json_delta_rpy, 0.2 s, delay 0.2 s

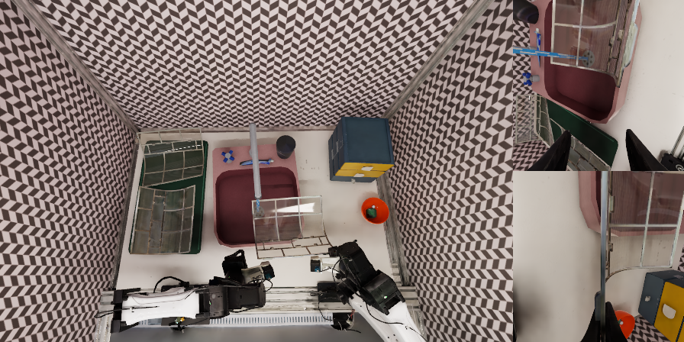R 142 -230 192, 46 22 -86, 88 5 48, 1. L 117 77 235, 58 -19 -79, -81 -20 -55, 51. Camera 89 27 1150, 35 0 -94, -1 -100 0

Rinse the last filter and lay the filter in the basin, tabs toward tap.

{"right": {"position": {"x": -0.2, "y": 0.6, "z": -0.5}, "rotation": {"roll": 0.0, "pitch": 0.0, "yaw": -0.2}, "grip": 0.00}, "left": {"position": {"x": -0.5, "y": -11.8, "z": -1.1}, "rotation": {"roll": -0.1, "pitch": 0.4, "yaw": -2.9}}}
